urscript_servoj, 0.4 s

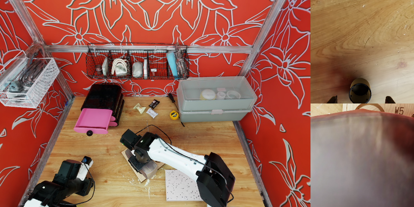R joints 57 104 85 -59 4 11, 224 8 122, 16 13 -98, 71 -71 2, 65. L joints -15 34 21 -53 0 0, 146 265 58, 40 -10 -91, -26 -97 0, 49. Camera -74 -65 877, 66 2 -75, 2 -100 -1
servoj([0.9934, 1.8151, 1.4826, -1.0348, 0.0633, 0.1848]) # right
rq_move(76) # right
servoj([-0.2617, 0.5866, 0.3645, -0.9241, -0.0049, 0.0016]) # left
rq_move(120) # left

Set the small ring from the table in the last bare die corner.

servoj([0.9913, 1.8026, 1.4772, -1.0327, 0.0616, 0.1837]) # right
rq_move(188) # right
servoj([-0.2309, 0.5675, 0.2759, -0.8549, 0.0071, 0.0311]) # left
rq_move(124) # left
